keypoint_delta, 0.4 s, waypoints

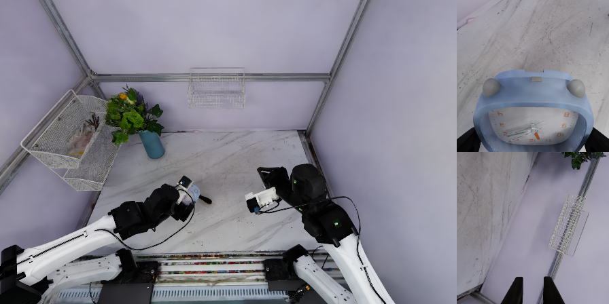R 112 530 346, -50 39 77, -38 -90 21, 17. L -169 682 338, 28 66 70, 81 22 -54, 90. Camera 882, 0 77 63, 100 0 0

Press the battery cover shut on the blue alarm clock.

R500501501501504499498496501 L517514517455536463467574413
